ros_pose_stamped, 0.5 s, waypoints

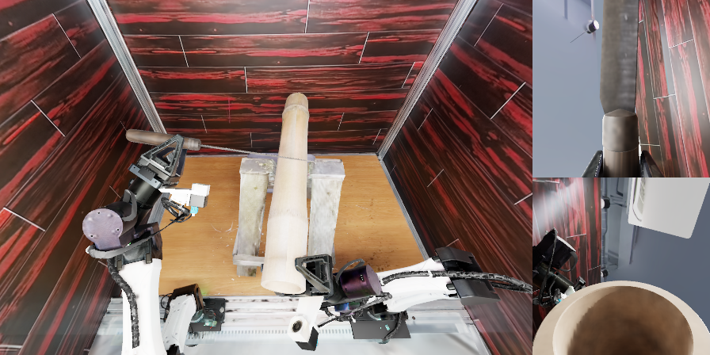R 7 31 460, 6 67 74, -9 -73 68, 76. L 217 233 579, 65 -58 49, 64 8 -77, 25. Camera -118 58 878, 63 0 -78, -1 -100 -1
right_pose: {position: {x: 0.0068, y: 0.0309, z: 0.4600}, orientation: {x: 0.011, y: 0.363, z: 0.930, w: 0.054}}
right_gripper: {position: 0.0763}
left_pose: {position: {x: 0.2169, y: 0.2325, z: 0.5789}, orientation: {x: -0.086, y: 0.500, z: -0.674, w: 0.537}}
left_gripper: {position: 0.0249}

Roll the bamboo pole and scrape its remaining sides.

right_pose: {position: {x: 0.0076, y: 0.0329, z: 0.4586}, orientation: {x: 0.014, y: 0.367, z: 0.929, w: 0.050}}
right_gripper: {position: 0.0357}
left_pose: {position: {x: 0.2226, y: 0.2307, z: 0.5682}, orientation: {x: -0.098, y: 0.515, z: -0.684, w: 0.508}}
left_gripper: {position: 0.0000}
